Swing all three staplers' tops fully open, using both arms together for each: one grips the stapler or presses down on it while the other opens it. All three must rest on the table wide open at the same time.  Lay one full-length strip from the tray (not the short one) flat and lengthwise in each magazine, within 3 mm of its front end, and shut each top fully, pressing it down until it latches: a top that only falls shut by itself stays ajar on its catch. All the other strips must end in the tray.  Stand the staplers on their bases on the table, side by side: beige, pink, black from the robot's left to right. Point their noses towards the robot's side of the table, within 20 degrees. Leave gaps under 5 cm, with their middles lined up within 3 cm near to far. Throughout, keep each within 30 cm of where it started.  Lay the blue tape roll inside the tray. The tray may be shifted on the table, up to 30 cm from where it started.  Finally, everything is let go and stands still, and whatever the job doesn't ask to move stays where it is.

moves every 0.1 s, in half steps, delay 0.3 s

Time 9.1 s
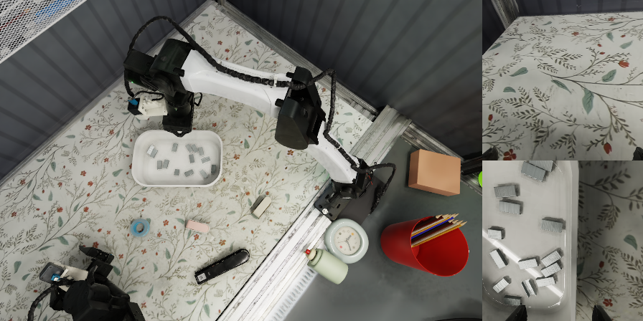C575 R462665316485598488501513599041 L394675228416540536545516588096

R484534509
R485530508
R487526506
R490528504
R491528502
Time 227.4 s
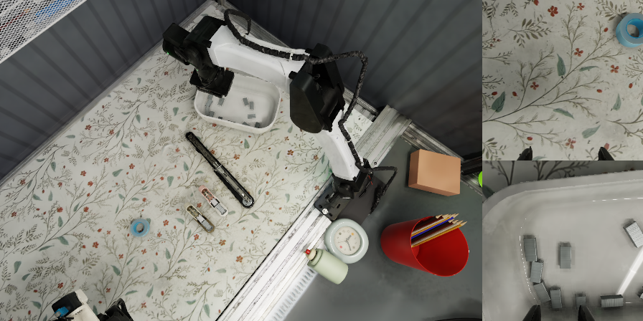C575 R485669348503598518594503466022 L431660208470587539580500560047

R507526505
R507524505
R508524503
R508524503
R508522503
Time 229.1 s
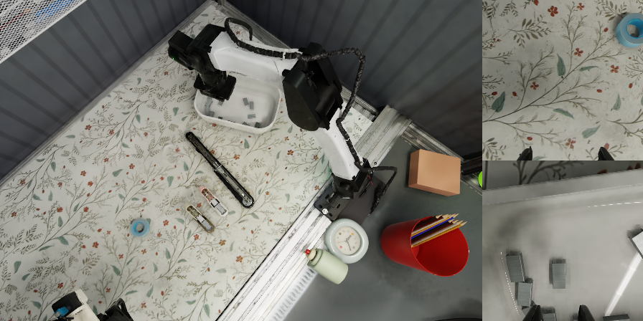C575 R487678348506599515593500463022 L431660208470587539580500560047

R498526504
R498522507501496501500
R498520507
R498518507
R497518506
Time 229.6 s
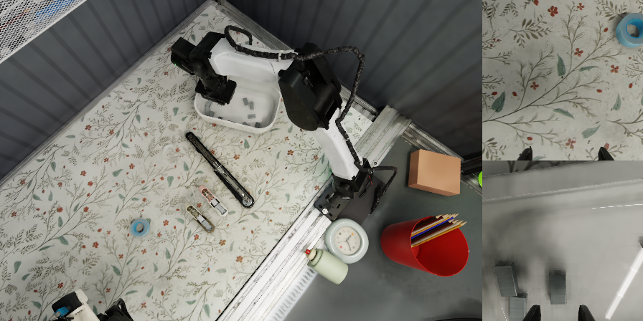C575 R487682349505599516593501463022 L431660208470587539580500560047

R498518504
R500516503
R500512503
R498506504
R500504503
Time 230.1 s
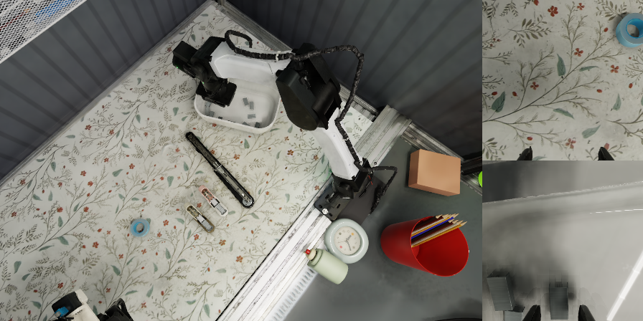C575 R487685349505599516593502463022 L431660208470587539580500560047

R500504503
hold
hold
hold
hold
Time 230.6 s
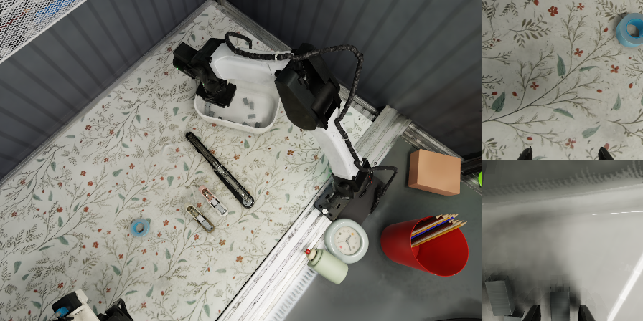C575 R486686349504599516593502464023 L431660208470587539580500560047

hold
R500500500500500500486
R500500500500502500486
R500498500500502500492
hold
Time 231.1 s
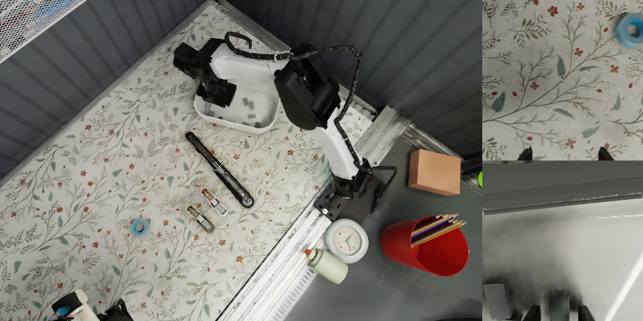C575 R487686349504599516594502465017 L431660208470587539580500560047

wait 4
R499482499
R500466497
R499436496
R496412493
R496394490
R499388484
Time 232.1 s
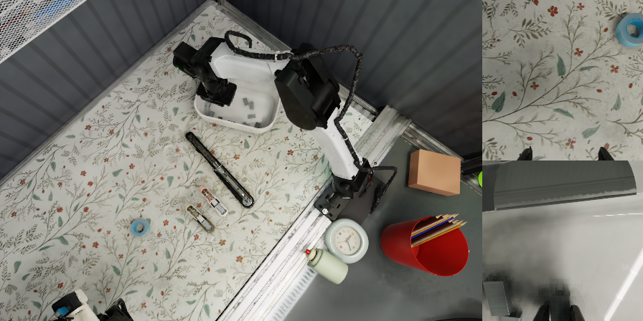C575 R487685349505599516593501465011 L431660208470587539580500560047

R505402482
R510418481
R510444481
R507458483
R501466486
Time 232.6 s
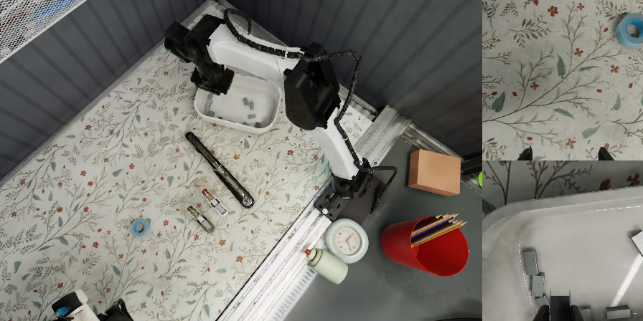C575 R486670350505599516593501463011 L431660208470587539580500560047

R498468489
R495468491504498504500
R493468493505498506500
R493470495505498506500
R497476500504498504500
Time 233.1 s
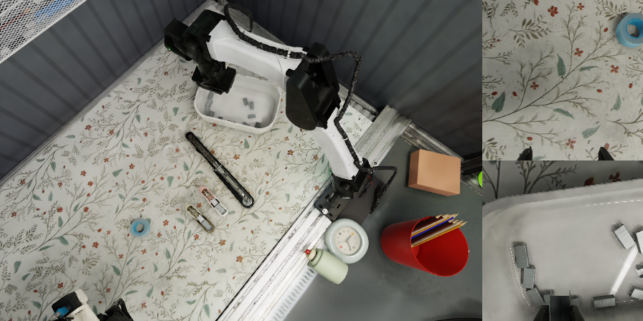C575 R487668349508599514593498463011 L431660208470587539580500560047

R500488503
hold
R503506503
R503506503
R503504503
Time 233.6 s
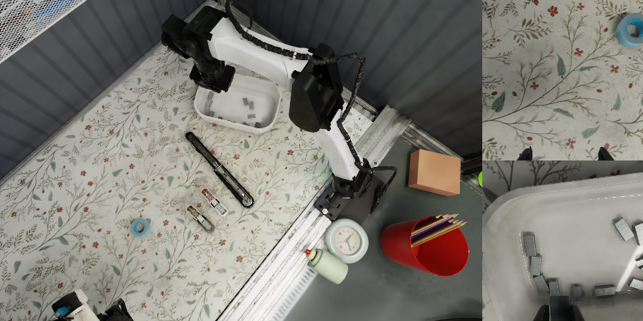C575 R486664348504599516593502464011 L431660208470587539580500560047

R503504503
R501504501
R501504501
R501504501
R501504501
R501504501
R500504500
R500504500
R500504500
R501504501
R501504501
R501504501
R509504471501488499500
R516506443500476497500
R519500432501472499500
R507482427504466504500
R505476428507464507500
R508484434505466506500
R509490430504464504500
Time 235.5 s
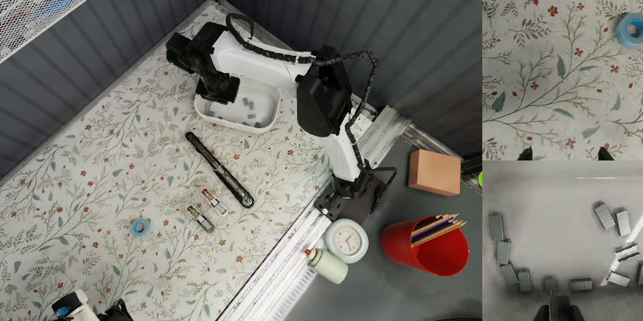C575 R491667338508599515597496476011 L431660208470587539580500560047

R511492428504464504500
R511494434503466503500
R512492430504466504500
R512492427504464504500
R515496430503466503500
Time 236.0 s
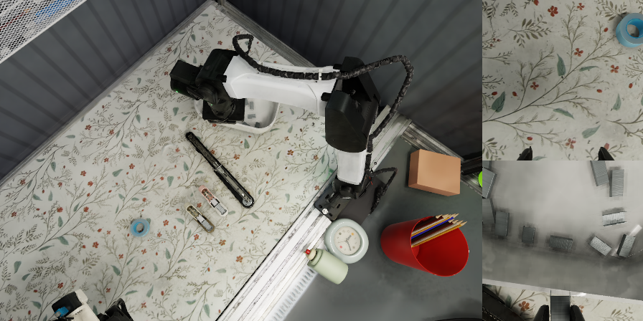C575 R495666322505598517600495500011 L431660208470587539580500560047

R512494427503466503500
R514496426501464501500
R515498430501468501500
R518496427501466501500
R518498424501466501500
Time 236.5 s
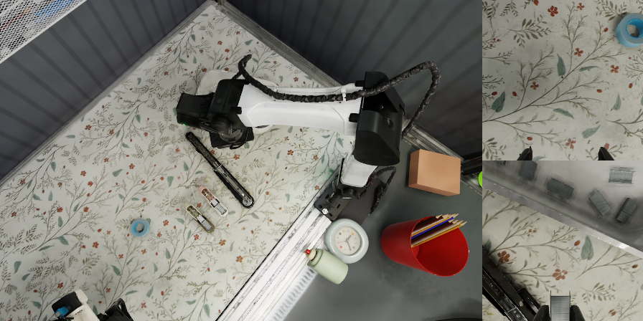C575 R499665307502598519597494523011 L431660208470587539580500560047

R518498430500468500500
R519498426500468500500
R521500427501468499500
R524500428501468499500
R520506439501474499500
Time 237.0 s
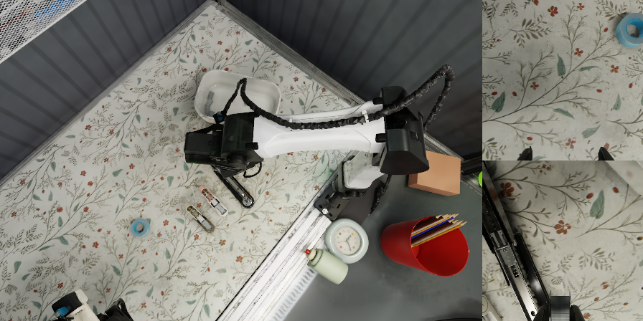C575 R502665292498598519589493544011 L431660208470587539580500560047

R517510453500480497500
R515514463499486499500
R510512469500488500500
R508512474500490500500
R505506479500494503500
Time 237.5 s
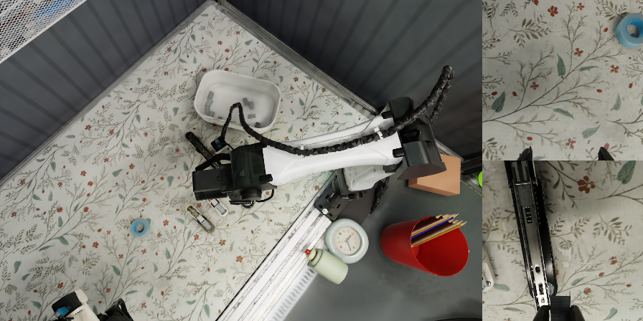C575 R505666280497598519579491560011 L431660208470587539580500560047

R502508485500496503500
R502512487
R501516489500498503500
R502518487
R501516489
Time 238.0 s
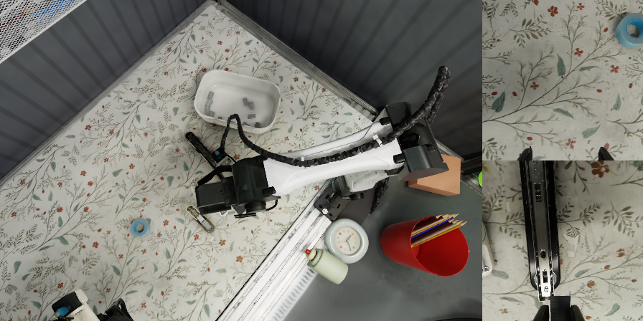C575 R506667276497598519576490564011 L431660208470587539580500560047

R500510492
R499508496
R500508497
R502508496
R503508497
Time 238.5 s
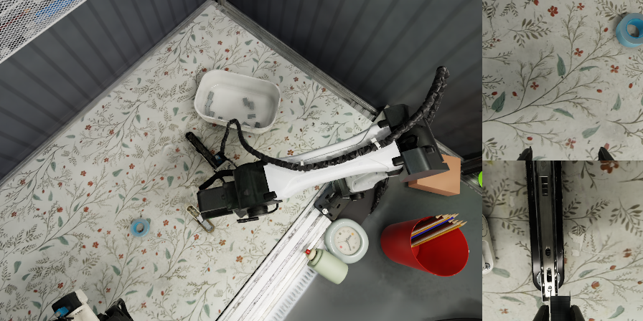C575 R506669275496598519575490566011 L431660208470587539580500560047

R503506497
hold
hold
hold
hold
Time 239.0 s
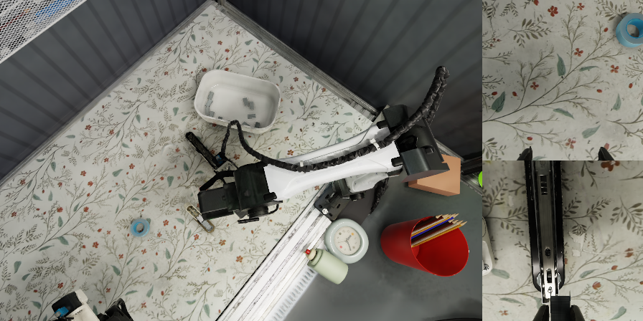C575 R507670275496598519576491565011 L431660208470587539580500560047

hold
R501518499499496499500
R499536499499492499500
R500542497499494499500
R495538494499494501500
R490530492
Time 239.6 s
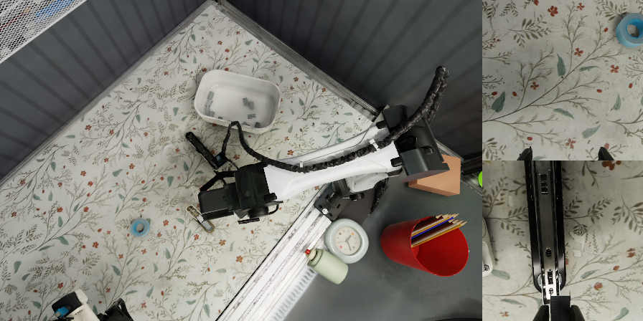C575 R507671275495598519576491565011 L431660208470587539580500560047

R490526492
R492522497
R494520497
R497518497
R499516499
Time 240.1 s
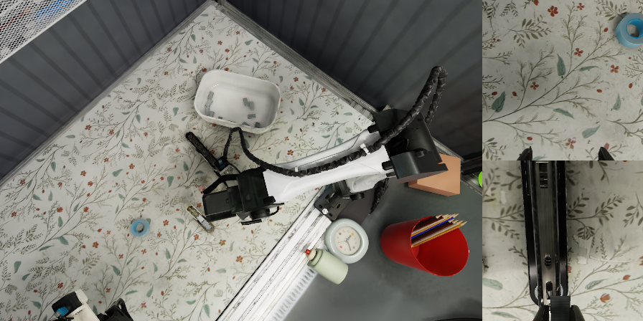C575 R507677274494598519575492566011 L431660208470587539580500560047

R497514497
R497512497
R496512496
R495510494
R493510493
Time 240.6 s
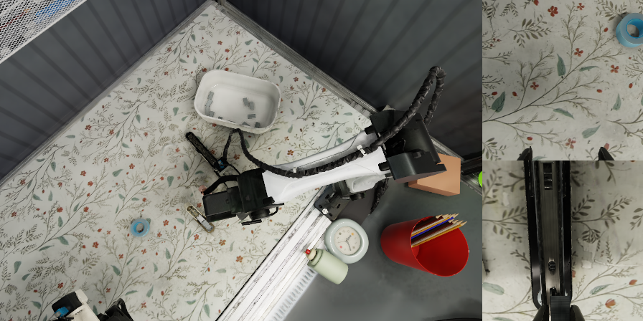C575 R506678274493598519575493566011 L431660208470587539580500560047

R493508493
R490506492
R489504491
R489504491
R488502489
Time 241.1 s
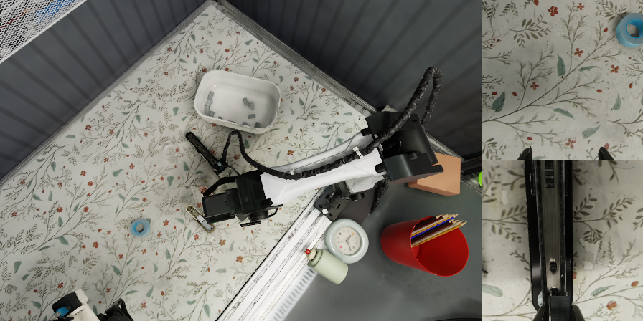C575 R506679274494598519575492566011 L431660208470587539580500560047

R491500490
R493498490
R495498488
R496498490
R498498489
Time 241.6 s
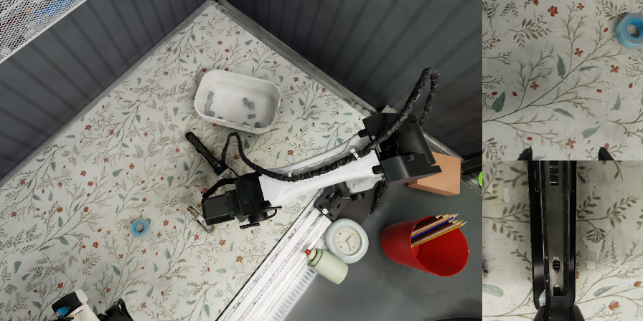C575 R506679273494598520574491567011 L431660208470587539580500560047

R499496490
R499498490
R499498490
R499498490
R499498493
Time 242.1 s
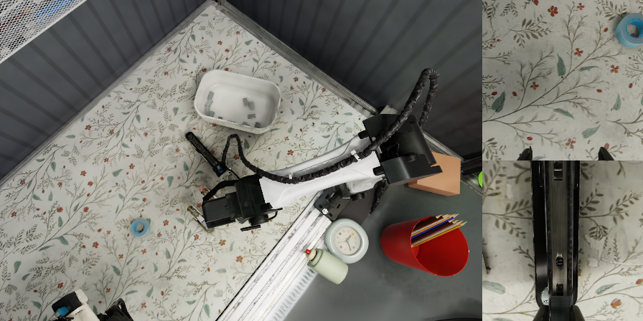C575 R506679272494598520574491567011 L431660208470587539580500560047

R499498493
R499498493
R499498493
R499498493
R499500493
R499502496
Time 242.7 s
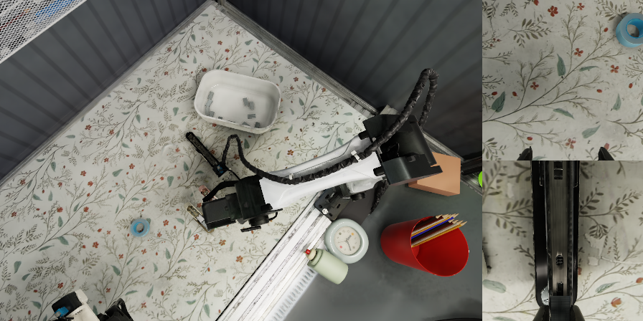C575 R506679272494598520574491567011 L431660208470587539580500560047

R500502497
hold
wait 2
R499502499499500499513 L525504518504498502513
R500502500499500499513 L548508535506498503513
R500500500500500500509 L567512547508496506507
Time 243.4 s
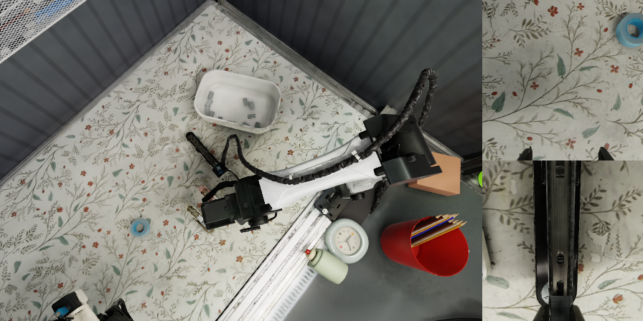C575 R506679271495598519574491567011 L431660208470587539580500560047

R501500504 L546508534507490505500
R501500504 L537508532508484506500
R501500504 L538506536510482508500
R501500504 L551510545510484508500
R501500504 L536506534510482508500
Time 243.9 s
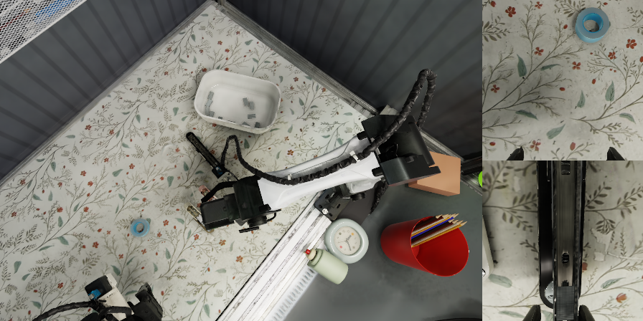C575 R506679271495598518574492567022 L443662216471586543583499556059

R501496504 L528504534511478509500
R501494504 L533508537511478509500
R501490504 L547512546511482509500
R501490504 L532508536510482508500
R501484504 L528506534511478509500
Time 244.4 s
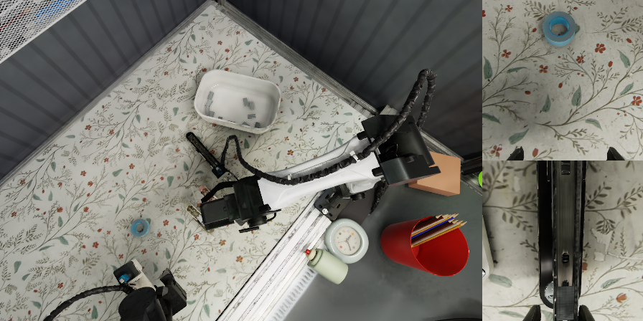C575 R506679271495598518574492567022 L456664225469583546583500556059

R501480504 L533502540514478509500
R503474506 L548502551515482511500
R501476504 L533494546515484508500
R498464504 L533484551518482508500
R496452504 L538484554519484510500
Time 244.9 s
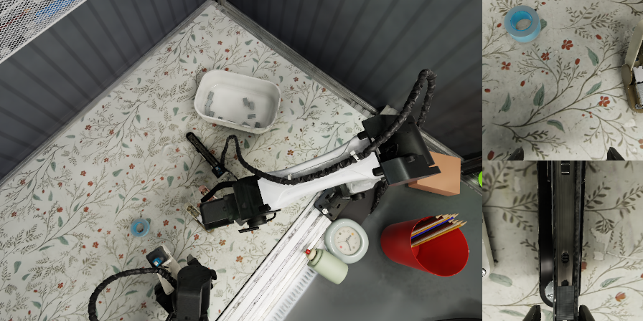C575 R506678271496598518574491567022 L469669232466582545582502557059

R496440504 L554490559518486511500
R498446504 L539492546515486511500
R483460526501500504519 L534492544517484509500
R466476546501500507519 L539490549517486509500
R449484562501500507511 L552494555515488511500
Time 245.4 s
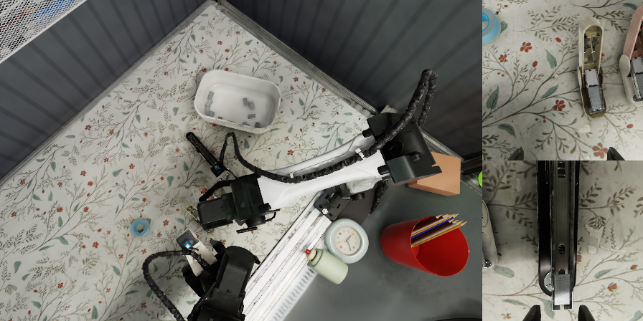C575 R506674271496598518574490567022 L479670240463579549581502559059

R453490556501498507500 L540494545512490511500
R445496552501496507500 L537494544514488512500
R441496554502494509500 L537494547514488512500
R429496564501496510500 L550498555515490514500
R441494551501496510500 L533498540511492512500
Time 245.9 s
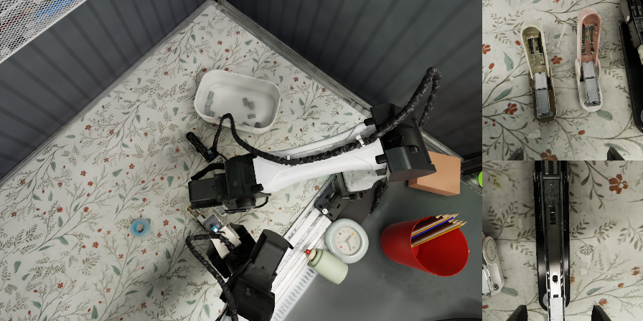C575 R501671278495598518575492565040 L491671249459575552579500562059

R439494552501494510500 L528498540509490513500
R438494556499494511500 L527496545511490515500
R427494568499496511500 L538498557509492516500
R445494552501496510500 L522502534506494516500
R442494549501496510500 L507500520503494516500
